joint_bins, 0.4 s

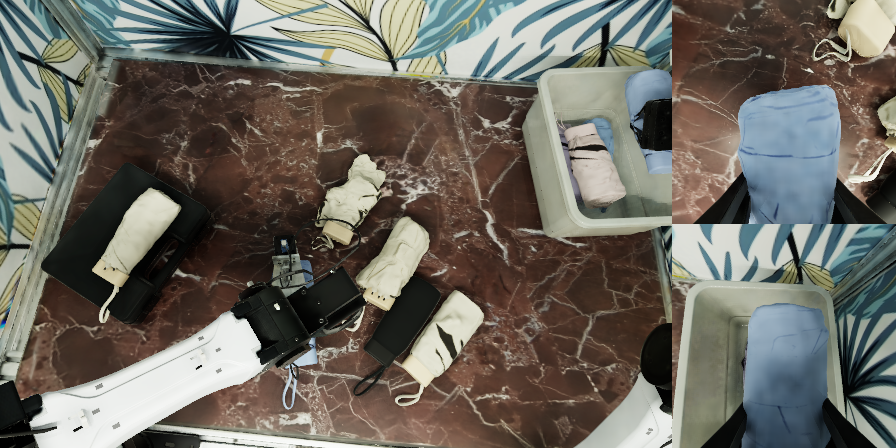R joints -16 128 134 -61 -7 -23, 547 -444 204, 56 -5 -82, 11 -99 13, 49. L joints -52 98 66 -50 -16 -62, 242 77 64, 29 7 -95, 20 -98 -2, 57. Camera 149 4 764, 32 3 -95, 9 -100 0

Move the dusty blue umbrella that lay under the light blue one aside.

126 135 113 137 104 137 114 128 137 113 152 128 128 135
